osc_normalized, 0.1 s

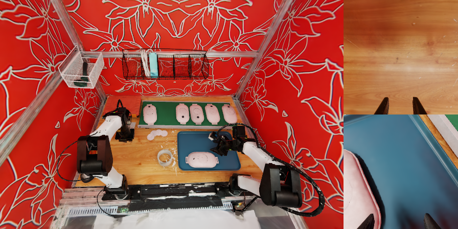R 236 -231 64, 36 52 -77, 87 -49 7, 58. L 275 301 77, 3 -1 -100, 4 -100 1, 30. Camera -150 61 856, 63 -4 -78, -3 -100 2

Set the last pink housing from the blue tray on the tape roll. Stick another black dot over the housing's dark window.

[-0.029, -0.031, -0.003, -0.014, 0.012, 0.051, -0.28, 0.080, 0.046, -0.019, 0.000, -0.015, 0.001, 0.35]
